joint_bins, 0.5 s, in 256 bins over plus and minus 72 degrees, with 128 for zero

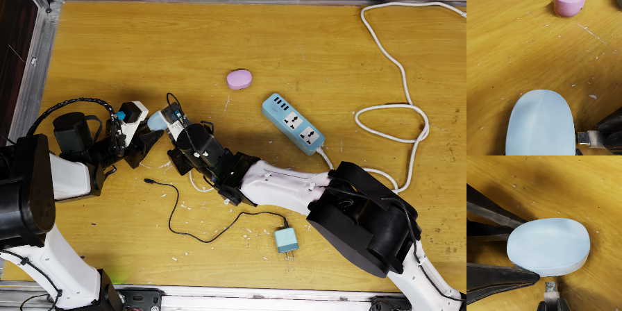R joints 57 138 88 18 9 12, 357 204 23, 58 62 -53, 68 -73 -10, 9. L joints 12 113 32 42 50 32, 378 256 18, 65 -64 -42, -70 -71 0, 38. Camera 49 59 793, 33 2 -95, 3 -100 -1

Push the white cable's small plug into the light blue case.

128 129 130 127 127 128 6 128 128 127 129 128 127 84
